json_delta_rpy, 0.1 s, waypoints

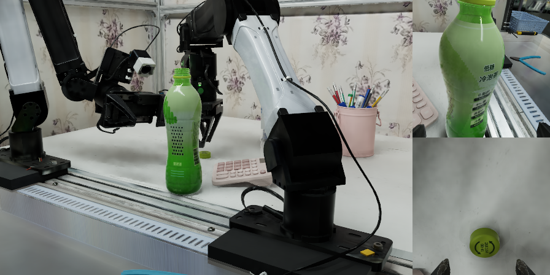R 291 57 44, -1 -2 -100, 95 31 -1, 52. L 94 35 122, -27 -95 -15, -96 26 11, 90. Camera -490 -482 265, 80 55 -22, 56 -83 0

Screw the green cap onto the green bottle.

{"right": {"position": {"x": 1.3, "y": 0.4, "z": -15.3}, "rotation": {"roll": 0.3, "pitch": 0.2, "yaw": 0.0}, "grip": 0.53}, "left": {"position": {"x": 3.9, "y": -30.9, "z": 7.0}, "rotation": {"roll": -4.2, "pitch": -5.1, "yaw": 2.5}, "grip": 0.99}}
